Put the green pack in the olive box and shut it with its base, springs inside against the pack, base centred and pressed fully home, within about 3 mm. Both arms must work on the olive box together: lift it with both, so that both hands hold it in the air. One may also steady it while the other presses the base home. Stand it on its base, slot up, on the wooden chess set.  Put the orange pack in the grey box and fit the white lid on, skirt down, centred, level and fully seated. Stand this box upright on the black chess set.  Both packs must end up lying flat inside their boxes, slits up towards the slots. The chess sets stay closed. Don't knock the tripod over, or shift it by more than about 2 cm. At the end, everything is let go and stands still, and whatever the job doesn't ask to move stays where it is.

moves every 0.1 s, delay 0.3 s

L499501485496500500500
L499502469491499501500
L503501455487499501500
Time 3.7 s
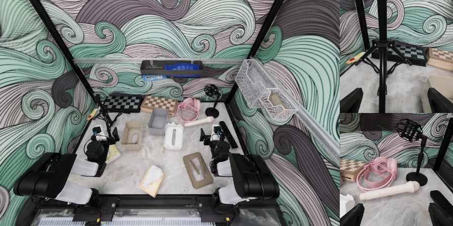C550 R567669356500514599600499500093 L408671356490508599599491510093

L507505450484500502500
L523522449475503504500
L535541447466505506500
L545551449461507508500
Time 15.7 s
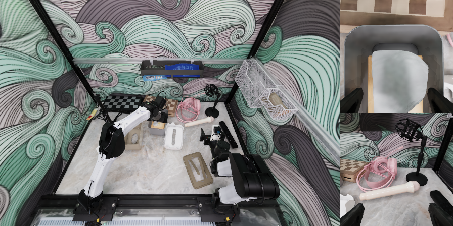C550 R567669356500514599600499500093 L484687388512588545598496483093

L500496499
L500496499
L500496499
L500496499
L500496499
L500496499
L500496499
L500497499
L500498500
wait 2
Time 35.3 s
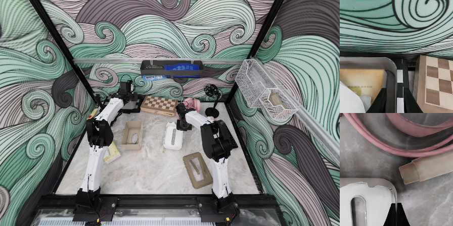C550 R531700375504598521599499485002 L434670435506560579600497495024

R500502498 L500471486
R500502498 L500480484498501502500
R501502499 L501482485
R501502499 L500492489
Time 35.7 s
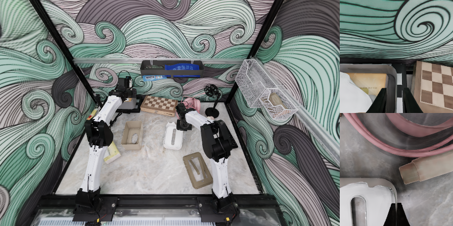C550 R531700375504598521599499485002 L434660433506558581600496495024

R501502499 L500501492497501502500
R500502498 L499508494497501502500
R500502498 L499510495496501502500
R500502498 L500506496
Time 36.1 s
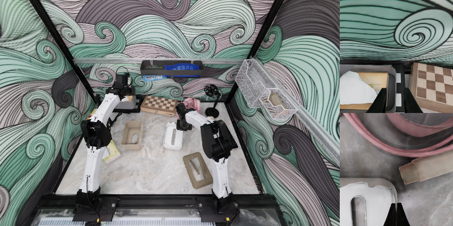C550 R531700375504598521599499485002 L434655431506557582600496495024

R501502499 L500500498
R501502499
R500502499
R500502498
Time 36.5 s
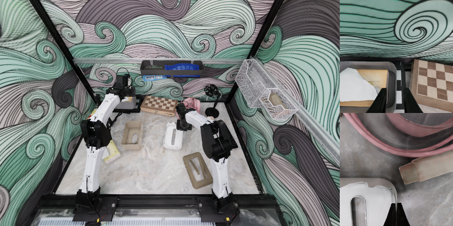C550 R531700375504598521599499485002 L434657431506559580600497495024

R500502499
R501502499 L500498500
R500502499 L500497500
R500502498 L500497500
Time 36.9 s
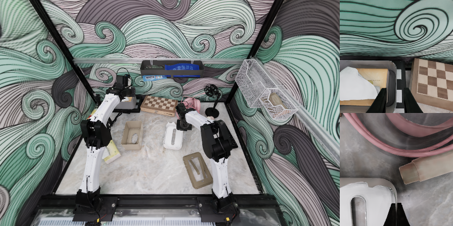C550 R531700375504598521599499485002 L434658430506560580600497495024

R500502498 L500497500
R501502499 L500497500
R502486495498500499498 L511497483494500489540
R503470491496500499498 L521497465486500479540
